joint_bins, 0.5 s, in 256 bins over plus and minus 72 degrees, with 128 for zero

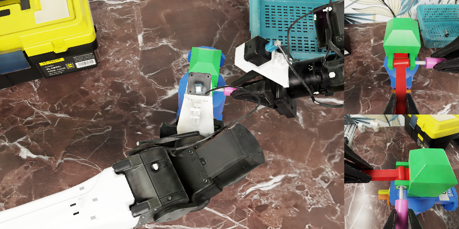R joints 10 93 78 -49 -53 -60, 332 -107 225, 11 84 -54, 99 -13 0, 16. L joints -66 98 83 -39 -44 -44, 282 -37 228, 80 -12 -58, -13 -99 3, 13. Camera 7 -2 857, 41 1 -91, 0 -100 -1

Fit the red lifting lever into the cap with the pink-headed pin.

131 128 127 134 129 133 33 130 124 123 134 133 135 0
